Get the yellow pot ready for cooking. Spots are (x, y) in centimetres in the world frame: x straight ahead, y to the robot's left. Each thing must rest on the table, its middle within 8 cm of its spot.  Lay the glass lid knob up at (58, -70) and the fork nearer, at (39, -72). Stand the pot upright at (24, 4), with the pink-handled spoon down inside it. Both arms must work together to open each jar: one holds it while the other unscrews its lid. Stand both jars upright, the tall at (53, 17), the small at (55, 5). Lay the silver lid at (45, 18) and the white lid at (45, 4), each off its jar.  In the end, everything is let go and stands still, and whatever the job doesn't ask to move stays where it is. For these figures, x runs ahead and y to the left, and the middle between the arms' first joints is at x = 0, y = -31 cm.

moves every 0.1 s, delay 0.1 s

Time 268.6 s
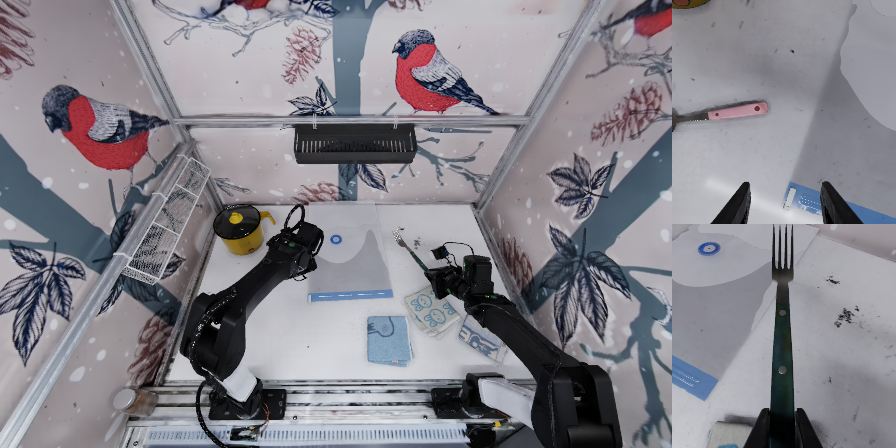C549 R572694364463560570587497549014 L466694367485590542592497540048

R584521500506561502490 L460520500493429500500
R584524496507560501490 L459521499493429500500
R575522497508554501490 L461521503495432500500
R566522497509548501490 L464522504496434499500
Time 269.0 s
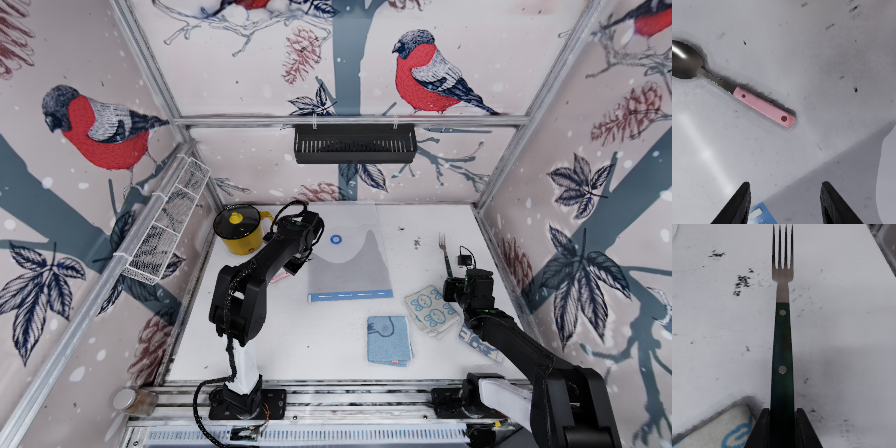C549 R596704362510561579599499489014 L459700373470594517539496592048

R549524498508535500490 L467526499496449500500
R535527498507525499490 L470530491495463502500
R521525497506516498490 L475527483493478503500
R514521498506510498490 L481524483493488504500
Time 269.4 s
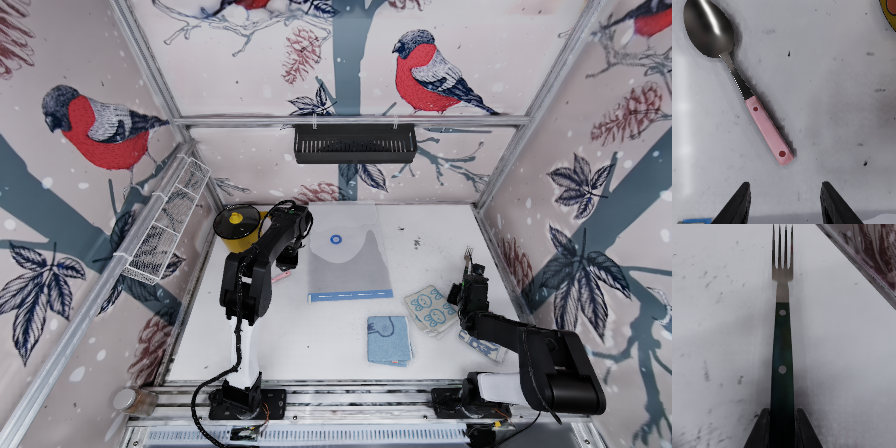C549 R608716361532562571591499459014 L451707376470595502491495600048

R511512499506507497490 L485519486493494505500
R510508499505506497490 L487514490494497505500
R508506496503505497490 L488511492495498505500
R508504494501505497490 L488510492494498505500
